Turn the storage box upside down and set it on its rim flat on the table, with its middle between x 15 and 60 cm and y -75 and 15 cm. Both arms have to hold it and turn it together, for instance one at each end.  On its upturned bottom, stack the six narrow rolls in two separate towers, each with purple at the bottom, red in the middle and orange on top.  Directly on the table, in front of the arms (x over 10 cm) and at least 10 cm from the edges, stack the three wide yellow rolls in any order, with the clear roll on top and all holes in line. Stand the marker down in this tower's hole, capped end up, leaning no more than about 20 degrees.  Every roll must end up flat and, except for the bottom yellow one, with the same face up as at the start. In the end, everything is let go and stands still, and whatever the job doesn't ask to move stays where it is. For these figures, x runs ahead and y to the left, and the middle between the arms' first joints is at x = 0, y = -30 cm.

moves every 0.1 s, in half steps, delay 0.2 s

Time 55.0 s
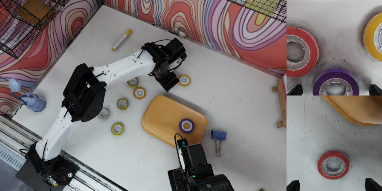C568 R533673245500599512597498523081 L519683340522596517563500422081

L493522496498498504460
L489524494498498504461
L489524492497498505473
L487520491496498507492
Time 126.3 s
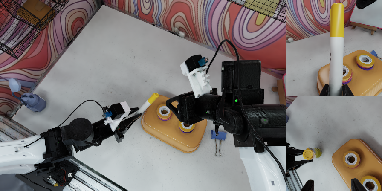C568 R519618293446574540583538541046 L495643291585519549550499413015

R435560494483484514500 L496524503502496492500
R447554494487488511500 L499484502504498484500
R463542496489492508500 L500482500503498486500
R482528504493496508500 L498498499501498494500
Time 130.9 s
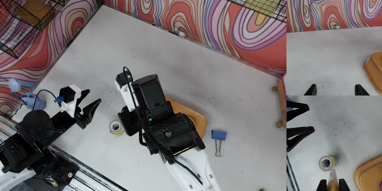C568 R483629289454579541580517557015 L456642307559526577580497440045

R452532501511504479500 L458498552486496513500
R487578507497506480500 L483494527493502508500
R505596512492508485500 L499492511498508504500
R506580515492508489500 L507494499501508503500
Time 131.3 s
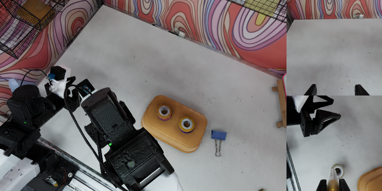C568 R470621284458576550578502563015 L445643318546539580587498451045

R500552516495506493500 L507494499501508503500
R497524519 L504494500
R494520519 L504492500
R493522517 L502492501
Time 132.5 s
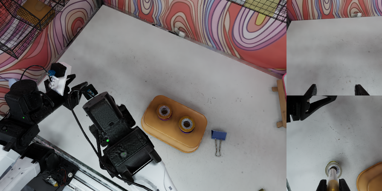C568 R471633285466580549580498560016 L445642320548541578585500447045

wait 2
R503502499501500503500
R505504498
R505508496
R504512493
R504508493
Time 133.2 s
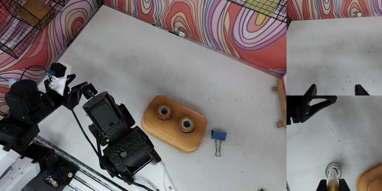C568 R471633286465580549580498560016 L445642320548541578585500447045

R503508495
R503512495
R506514494
R504514493
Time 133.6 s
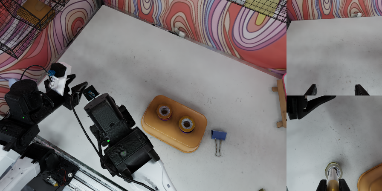C568 R471636286466580549580498560016 L445642320548541578585500447045

R504510493
R503508495
R503506495
R503508495
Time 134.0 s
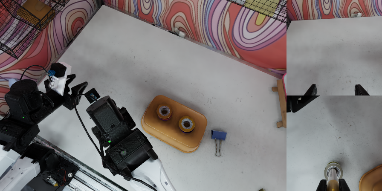C568 R471640286466581548580498560016 L445642320548541578585500447045

R503506495
R503506495
R504506493
R504508493
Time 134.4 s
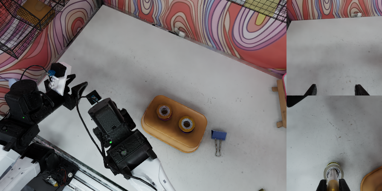C568 R471644286466581548580498560016 L445642320548541578585500447045

R504508493
R503506495
R503506495
R503508495
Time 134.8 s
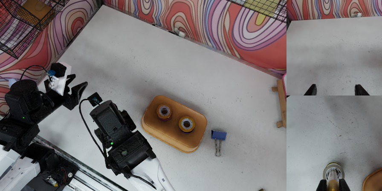C568 R471647286466581548580498560016 L445642320548541578585500447045

R503510495
R503510495
R503510495
R503512495
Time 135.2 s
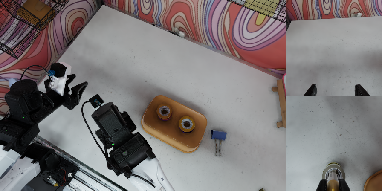C568 R471650286466580549580498560016 L445642320548541578585500447045

R506516494
R507520490500498500500
R505514491
R503506495
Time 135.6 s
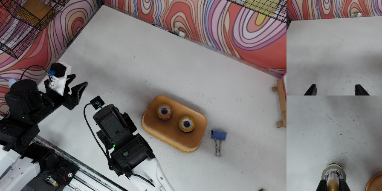C568 R471652286466580549580498560016 L445642320548541578585500447045

R502498496500500500515
R503500495500500500515
R503500495500498500510
R503500495
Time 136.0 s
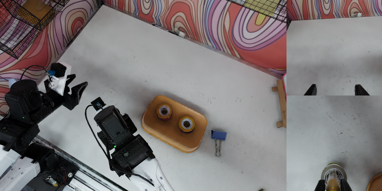C568 R471654285466580549580498560019 L445642320548541578585500447045

R503500495
R504502493
R508506489495500497512
R512510482491500495512
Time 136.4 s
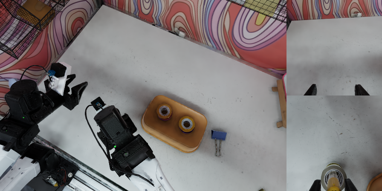C568 R471654285465580549580498560029 L445642320548541578585500447045

R515490481489500494507
R518478476489500492500
R516434479493500496500
R512392486502500501500
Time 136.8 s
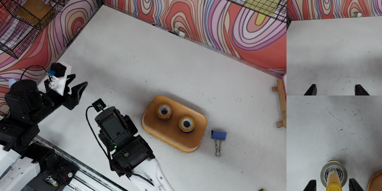C568 R472656284467581547580498560041 L445642320548541578585500447045

R508378489508500507500
R512382486510500507500
R512426486504500505500
R509464487
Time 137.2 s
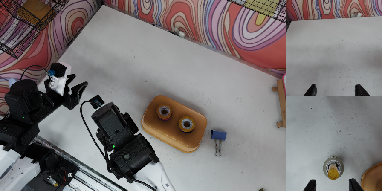C568 R473644283466581548580498560041 L445642320548540578585500447045

R507488490
R507490492
R506488494
R505486496
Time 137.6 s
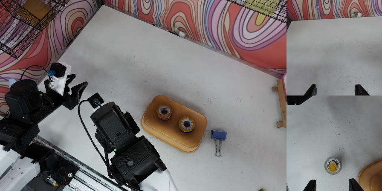C568 R474638282465580549580498560041 L445642320548540578585500447045

R502486496
R500486500
R500488500
R500490500
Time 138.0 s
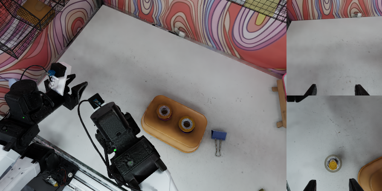C568 R474638281466581548580498560041 L445642320548540578585500447045

R500492500
R500496500
hold
hold
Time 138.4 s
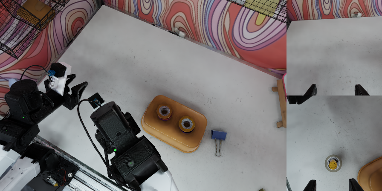C568 R474637281466581548580498560041 L445642320548540578585500447045

hold
hold
hold
hold
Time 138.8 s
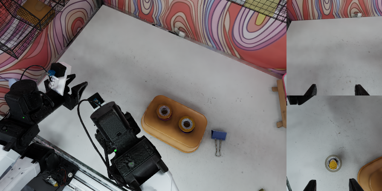C568 R474637281466581548580499560041 L445642320548540578585500447045

hold
hold
hold
hold
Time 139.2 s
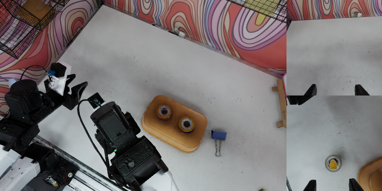C568 R474637281466581548580499560041 L445642320548540578585500447045

hold
hold
hold
hold
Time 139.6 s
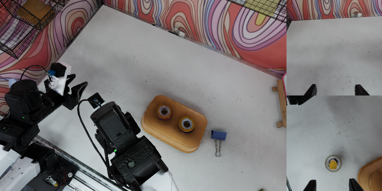C568 R474637281466581548580499560041 L445642320548540578585500447045

done
